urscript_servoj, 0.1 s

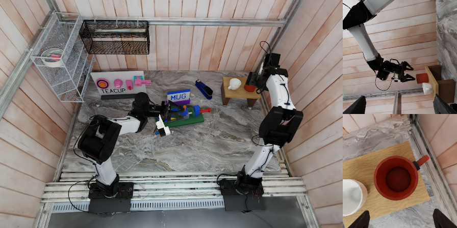R joints -14 111 105 -49 3 7, 484 -435 198, 53 -18 -83, -36 -93 -3, 79. L joints -27 101 49 56 70 97, 280 -20 229, -14 -99 1, 18 -3 -98, 80. Camera -180 50 950, 54 -3 -84, -3 -100 2
servoj([-0.2460, 1.9385, 1.8340, -0.8590, 0.0452, 0.1146]) # right
rq_move(41) # right
servoj([-0.4764, 1.7548, 0.8517, 0.9688, 1.2274, 1.6869]) # left
rq_move(38) # left

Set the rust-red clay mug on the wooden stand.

servoj([-0.2357, 1.8878, 1.9292, -0.9790, 0.0468, 0.1146]) # right
rq_move(39) # right
